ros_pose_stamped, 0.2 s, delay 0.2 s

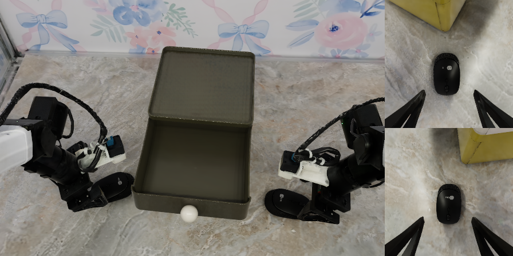R 276 -200 60, 7 45 -89, 98 -18 -1, 86. L 289 235 54, 17 -38 -91, -90 -43 1, 85. Camera -111 11 778, 61 3 -79, 4 -100 -1
right_pose: {position: {x: 0.2756, y: -0.2000, z: 0.0597}, orientation: {x: -0.747, y: -0.621, z: -0.178, w: 0.156}}
right_gripper: {position: 0.0864}
left_pose: {position: {x: 0.2886, y: 0.2346, z: 0.0543}, orientation: {x: 0.828, y: -0.519, z: 0.176, w: 0.118}}
left_gripper: {position: 0.0848}

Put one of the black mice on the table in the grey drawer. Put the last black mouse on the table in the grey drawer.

right_gripper: {position: 0.0865}
left_pose: {position: {x: 0.2926, y: 0.2286, z: 0.0588}, orientation: {x: 0.823, y: -0.516, z: 0.198, w: 0.134}}
left_gripper: {position: 0.0857}
